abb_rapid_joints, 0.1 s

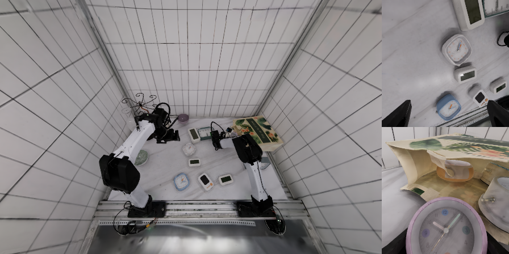R joints 21 138 79 3 73 45, 491 -284 31, 51 -83 -22, -82 -55 15, 82. L joints -13 99 94 -74 18 -12, 340 178 203, 12 -36 -93, -6 -93 35, 92. Camera -54 60 800, 65 0 -76, 0 -100 0
T_ROB_R: MoveAbsJ [21.2,137.6,79.1,3.5,73.4,44.9], vmax, fine, tool0;
T_ROB_R: g_MoveTo 82.2;
T_ROB_L: MoveAbsJ [-12.6,99.0,94.4,-73.5,18.4,-12.1], vmax, fine, tool0;
T_ROB_L: g_MoveTo 92.1;

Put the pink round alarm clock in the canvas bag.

T_ROB_R: MoveAbsJ [21.2,137.7,80.6,-1.3,72.2,47.4], vmax, fine, tool0;
T_ROB_R: g_MoveTo 41.2;
T_ROB_L: g_MoveTo 92.6;
